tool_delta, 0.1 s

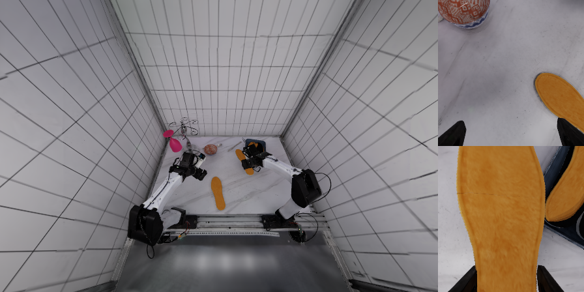R 207 784 484, -13 91 40, 95 0 30, 59. L -125 741 410, 34 82 46, 81 -1 -58, 93. Camera 888, 0 76 64, 100 0 0

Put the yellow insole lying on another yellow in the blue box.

R527573517486496522460 L500500500500500500501
